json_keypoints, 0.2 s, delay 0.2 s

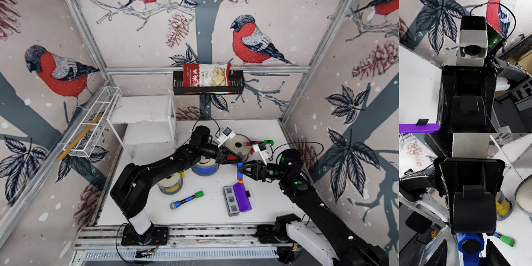R 194 -111 280, 15 99 -8, 68 -16 -72, 43. L 225 -103 301, -30 -95 -9, -66 13 74, 26. Camera -124 59 879, 65 -1 -76, -1 -100 0
{"right": {"points": [175.8, -229.1, 289.7, 172.6, -105.8, 303.0, 214.9, -115.8, 257.9]}, "left": {"points": [260.5, 11.0, 312.4, 209.5, -99.9, 318.5, 239.9, -106.1, 284.2]}}

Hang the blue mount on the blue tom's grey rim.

{"right": {"points": [168.4, -262.1, 287.5, 167.8, -138.4, 297.5, 209.6, -150.8, 251.2]}, "left": {"points": [253.4, 17.3, 308.1, 212.0, -95.6, 303.0, 225.2, -98.1, 288.2]}}
